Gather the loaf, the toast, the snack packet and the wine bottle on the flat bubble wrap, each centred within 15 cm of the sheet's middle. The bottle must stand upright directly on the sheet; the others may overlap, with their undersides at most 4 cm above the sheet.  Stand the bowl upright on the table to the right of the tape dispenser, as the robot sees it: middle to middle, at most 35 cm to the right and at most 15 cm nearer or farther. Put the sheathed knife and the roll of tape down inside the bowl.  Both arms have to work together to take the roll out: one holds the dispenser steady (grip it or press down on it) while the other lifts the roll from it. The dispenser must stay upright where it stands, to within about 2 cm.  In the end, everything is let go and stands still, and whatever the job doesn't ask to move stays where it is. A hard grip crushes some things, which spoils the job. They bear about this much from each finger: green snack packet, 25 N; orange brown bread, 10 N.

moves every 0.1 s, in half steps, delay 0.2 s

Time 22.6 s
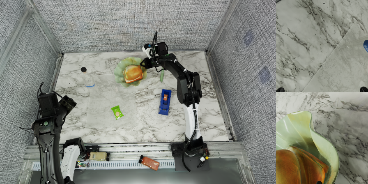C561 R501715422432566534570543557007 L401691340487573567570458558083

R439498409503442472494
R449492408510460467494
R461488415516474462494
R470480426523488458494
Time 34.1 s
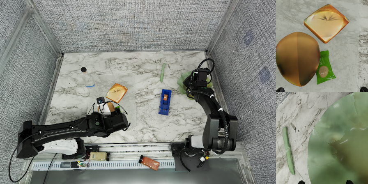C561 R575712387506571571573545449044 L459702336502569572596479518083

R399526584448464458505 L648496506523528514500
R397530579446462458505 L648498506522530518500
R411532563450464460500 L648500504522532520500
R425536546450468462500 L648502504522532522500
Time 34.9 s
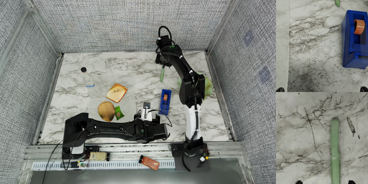C561 R537712422505590544596508473048 L513707334519560578598492482083

R517516488491498487500 L501492506511502511500
R515514496493498487500 L495492508511500509500
R512512499497498490500 L493494507509498509500
R508510501497500494500 L493494507509498509500
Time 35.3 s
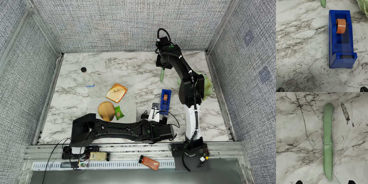C561 R539713418508593537597501474048 L520707334522559578597496476083

R504510500 L493496505507498507500
R500508500 L494500503505498507500
L496502502
hold
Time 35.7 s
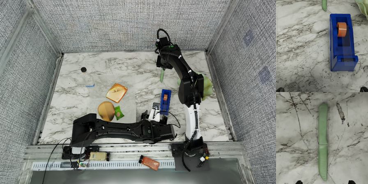C561 R540715417512593535597497475048 L520706335520557580597498476083

R498496502
hold
hold
hold
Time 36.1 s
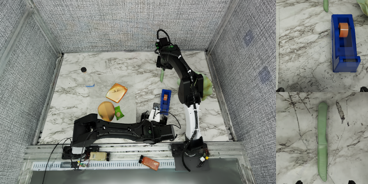C561 R541715417512593535597497475048 L519707335519556580597500477083

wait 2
R501532512
R501564526502498500500
R504600537
R506628541
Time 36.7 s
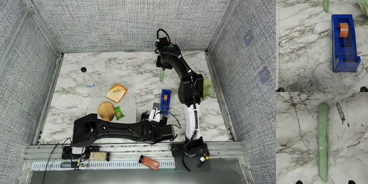C561 R540715418512593536597497475048 L519706335519556580597500477083

R510620539
R508596539
R503568532504496502500
R499556530506496505500
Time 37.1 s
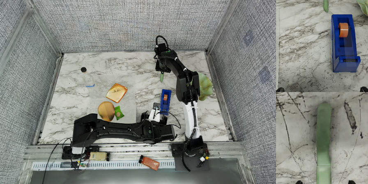C561 R541733423513593534597496475048 L519706335519556580597500477083

R498538520504496504495
R497526512502496504495
R498516504500498502490
R498512502500498502490
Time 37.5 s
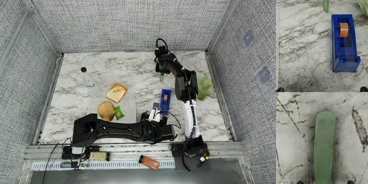C561 R542740427513593536597497475047 L519706335519556580597500477083

R498512502500498502490
R498512502500498502490
R498512500500498502490
R498512498498498502490
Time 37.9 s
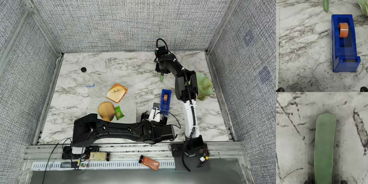C561 R542741428512592536597497475031 L519706335519556580597500477083

R500512496498498502490
R502512496496500500491
R503512494496500500490
R503512494496500500495
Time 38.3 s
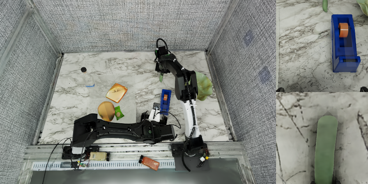C561 R541741428511592537597498476020 L519706335519556580597500477083

R503478492496500500495
R503444490496500500495
R502400484496500500505
R498362484
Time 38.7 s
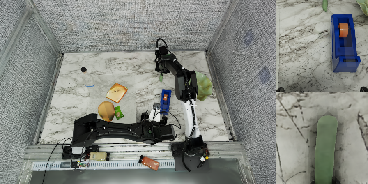C561 R542741428511592537597498476019 L519706335519556580597500477083

R496352479
R497354472
R499392470
R501416474
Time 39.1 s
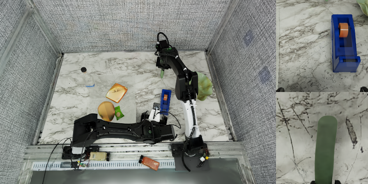C561 R542728428511593535597498476019 L519706335519556580597500477083

R500436482
R497438488508502501500
R496436496510502501500
R496436500512502501500
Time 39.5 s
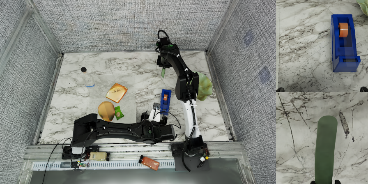C561 R542724425512594531597496476019 L520707335519556580597500477083

R496440500512500501500
R496450502512500501500
R496472502508502501500
R498498502
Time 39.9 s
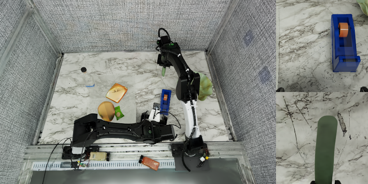C561 R542720424511594533597497476019 L520707335519556580597500477083

R502516504
R502520504
R502520504
R502518504
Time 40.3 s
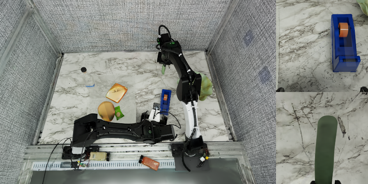C561 R542713424511592537597499476019 L520707335519556580597500477083

R502518502
R502518502
R500518502
R502516500
R502512498
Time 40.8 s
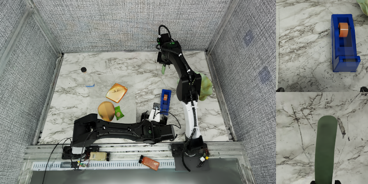C561 R542714425511592537597499476019 L520707335519556580597500477083

hold
hold
hold
hold
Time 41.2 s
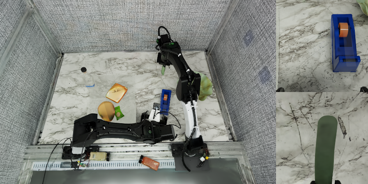C561 R542716425511593536597498476019 L520707335519556580597500477083

hold
R502496498
R500494500
R500494500
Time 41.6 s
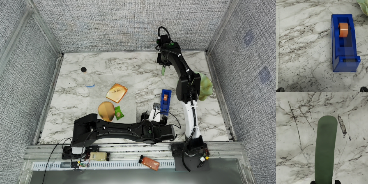C561 R542717425511593536597498476019 L520707335519556580597500477083

R500494500
R528490481
R556488462
R591478435
R613450436510498503500
R619436438516494504500
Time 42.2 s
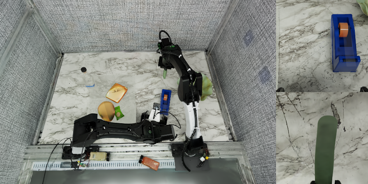C561 R547721418513595530597494475019 L520707335519556580597500477083

R615440440518492504500
R608456435514488503500
R604468431510486503500
R604476433508486501500
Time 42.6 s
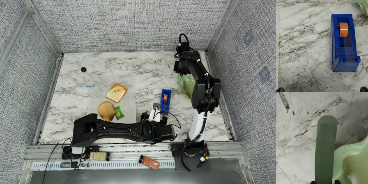C561 R569715404514594531595495470019 L520707335519556580597500477083

R602478432508486501500
R576504450508484501500
R550528465508484503500
R517552490506484503500
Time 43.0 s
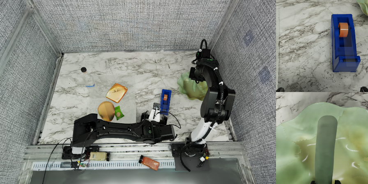C561 R587714392515594532595495469019 L520707335519556580597500477083

R495560506508484503500
R490550519510486501500
R491548523510490501500
R493544523508492503500
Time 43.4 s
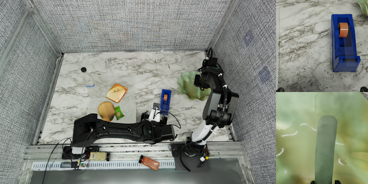C561 R595722385514594531596495471019 L520707335519556580597500477083

R492548519506492503500
R491536513504492504500
R491524509502492504500
R491510509502494504500
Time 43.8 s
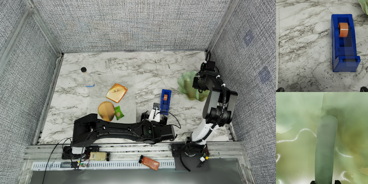C561 R595729387514593534596495472019 L520707335519556580597500477083

R491508507502494504500
R490510503500494504500
R490510503500494504500
R492510501500494504500
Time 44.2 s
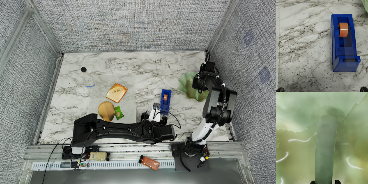C561 R595730387514592535596496473019 L520707335519556580597500477083

R494508501
R496504500
R496504500
R498502498
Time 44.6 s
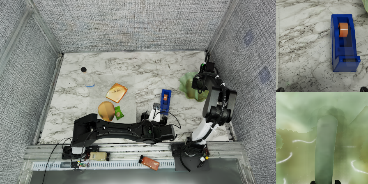C561 R594731388512592536597497475019 L520707335519556580597500477083

hold
hold
hold
hold
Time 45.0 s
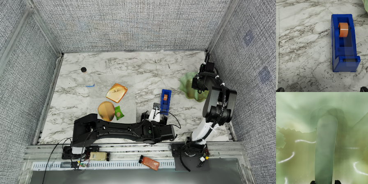C561 R594731388511593536597498476019 L520707335519556580597500477083

R500500498498500500525 L525510511
R500500498498500500525 L552520524
R498464498498500500515 L582540539
R496428496 L595558552
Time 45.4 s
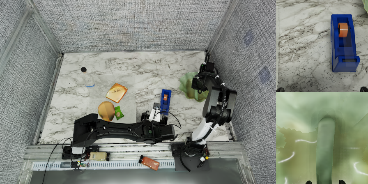C561 R594731388511593536597498476036 L521706335519556580597500477083

R463398486492500501500 L572576558
R430378476488500501500 L548586555500500504500
R388396456477500504500 L525582549
R368426434469502505500 L519574544
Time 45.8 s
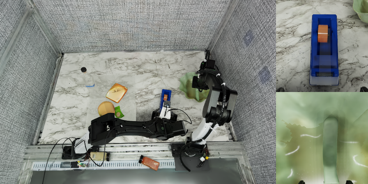C561 R591725387509594532597498477043 L534715342518556580598500478083

R366454417461508506500 L518562542
R369466412457510505500 L514556542
R372460416459512504500 L507546529
R374464422459512504500 L500536518
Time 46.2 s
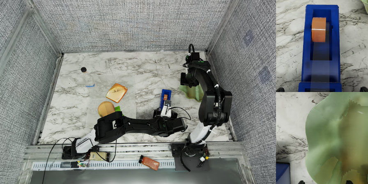C561 R568715381504598519599499484043 L537725348518556580598499478083

R389474426460514502500 L497528508500504504494
R403478429462514502500 L495524506500504504494
R445482448472514501500 L493526505499502506488
R480482464482514498500 L493524505499502506488
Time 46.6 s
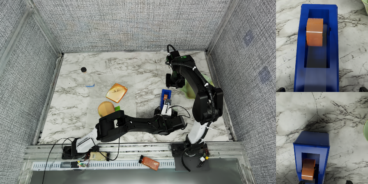C561 R546710373502600503599499485043 L539727351520556581598498478079

R500486478490512497500 L493522505499500506488
R505486487494510497500 L494520503500500504489
R505486492496506498500 L494516503500500504488
R504486496 L498510500500500502489
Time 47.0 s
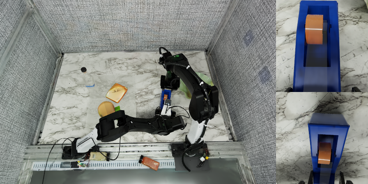C561 R540709368501600494598497483043 L538729351519556580597499477063

R502490496 L502508500498500500488
R502496496 L504508498498502498488
R502500496 L504508498498502498494
L504508498498502498494
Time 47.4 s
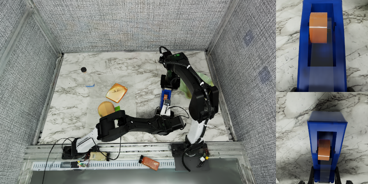C561 R540708367502600493598497481043 L537730351518556581597501478053

L504506498498502498494
L504506498498502498504
L504506498
L504506498
L504506498
L504506498
L504506498
L504506498
L504506498
L504506498
L504506498
L504506498
L504506498
L504506498
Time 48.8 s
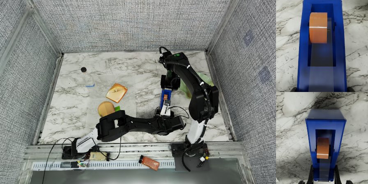C561 R540708367502600492598496480043 L537730351518556581597501478053

R498520500 L504506498
R496538498 L504506498
R497556494 L504506498
R497564490 L504506498
R495556493 L504506498
R492550497 L504506498
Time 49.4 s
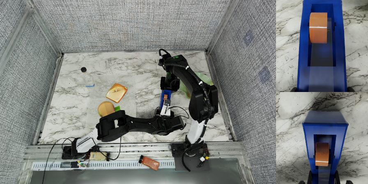C561 R541712367502600492598496480043 L537730351518556581597501478053

R492544499 L504506498
R492542497 L504506498
R494530497502502502494 L504508498
R494518497502502502494 L504506498
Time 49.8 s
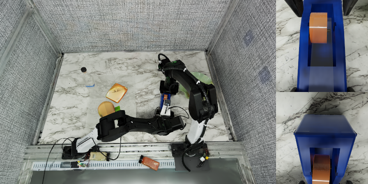C561 R541721366503600491598496480043 L537730351518556581597501478053

R494510495500502502488 L504506498
R497510492498500500491 L504506498
R497510488498500500488 L504506498
R497512488498500500491 L504506498
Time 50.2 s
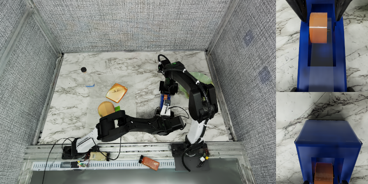C561 R540723367502600493598497480032 L537730351518556581597501478053

R499510488498500500488 L504506498
R499504494500502500492 L504506498
R501504494498502500490 L504506498
R503504494498500500494 L504506498
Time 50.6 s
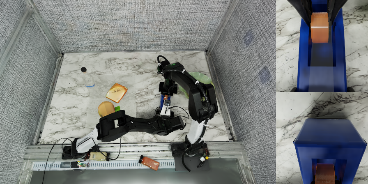C561 R540724366502600493598497480019 L537730351518556581597501478053

R503504494498500500494 L504506498
R503504494498500500494 L504506498
R503488494498500500504 L504506498
R501472494 L504506498
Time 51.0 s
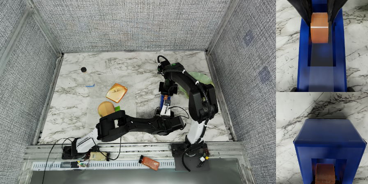C561 R540724366502600494598497480018 L537730351518556581597501478053

R503448494 L504506498
R503428494 L504506498
R500410504 L504506498
R499404506 L504506498
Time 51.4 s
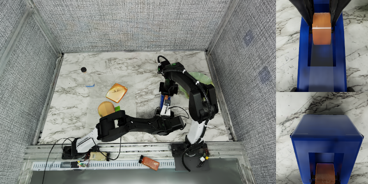C561 R540722365503600491598496480018 L537730351518556581597501478053

R500428500 L504506498
R502454496 L504506498
R505474492 L504506498
R502476500 L504506498
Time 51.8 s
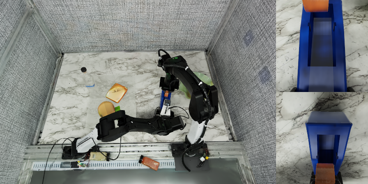C561 R540712366502600492598496480018 L537730351518556581597501478053

R500476504 L504506498
R499476506 L504506498
R499478508 L504506498
R499484506 L504506498
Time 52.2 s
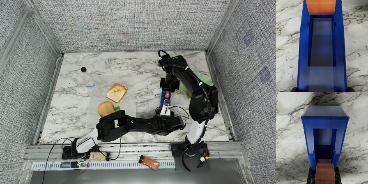C561 R540711365503599490598495480018 L537730351518556581597501478053

R500490504 L504506498
R500494502 L504506498
R500494502 L504506498
R500494502 L504506498
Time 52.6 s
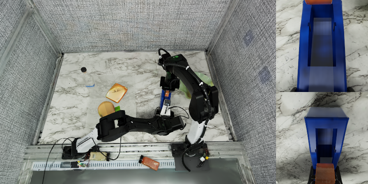C561 R540710365502600491598496480018 L537730351518556581597501478053

L504506498
L504506498
L504506498
L504506498
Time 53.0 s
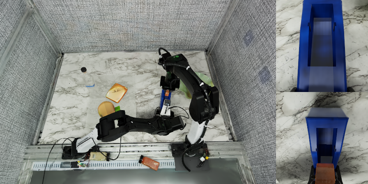C561 R540709366502600492598496480018 L537730351518556581597501478053

R533504516500514500500 L504506498496502498531
R565504529500530500500 L504506498496502498531
R605506549500550500500 L500504500498500500519
R626510562500562500500 L494500501
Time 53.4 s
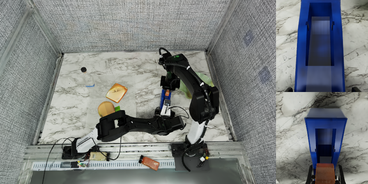C561 R542709366502600492597497477018 L538731351520556580597500477074

R632516566498568500500 L494498503
R632528564492570501500 L494496503
R628536562490568501500 L491470489
R624538560492568503500 L489446473
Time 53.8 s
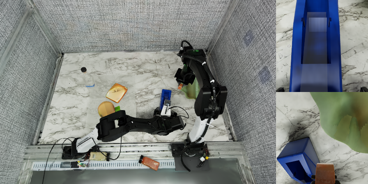C561 R563707377499600496584499446018 L538731351520557579597499476083

R596558544492556503500 L490402461
R569580534492544503500 L495354453505498494500
R532598518492526503500 L501320456507498489500
R508608515494514503500 L500308464508496485500
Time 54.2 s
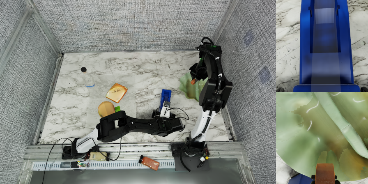C561 R582709386498600497564499423018 L536733349516560578597505476083

R497604510496508504500 L492356481507494487500
R499592512498506504500 L485412490505494492500
R499584514 L482452496504494498500
R499580510 L486462497504496498500
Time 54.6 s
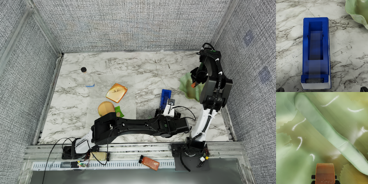C561 R586720386497600494556497417018 L538712343520559579597501475083

R499568506 L494458497505496492500
R498554502494502501500 L498456498505498490500
R498542502494502501500 L500456500505498490500
R498538498494502501500 L502458500505498490500
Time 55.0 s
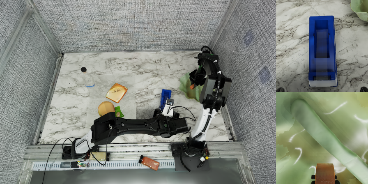C561 R586727388497600496556498417018 L536712342517560578597504476083

R498538498494502501516 L502466500505498492500
R498538496494502501516 L502480500503500494500
R497534494492502501511 L500496498
R497522494494502501500 L500506498
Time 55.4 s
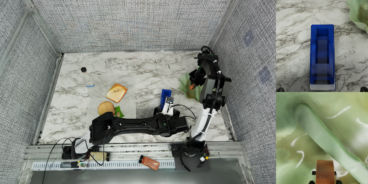C561 R587729389497600496556499417028 L536706343518557580597501478083

R499520492494502501500 L500510498
R499518490494500501500 L500510498
R499484488492500501500 L500510498
R498450484490500501500 L500510498
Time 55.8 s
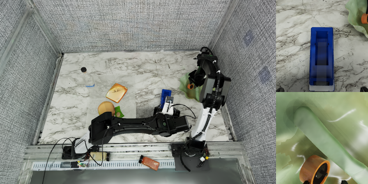C561 R586730390496600497555500416033 L536705343519556581597500478083

R498400482490500501500 L500508498
R500354484 L500508498
R501336492 L500508500
R499346486 L500506500
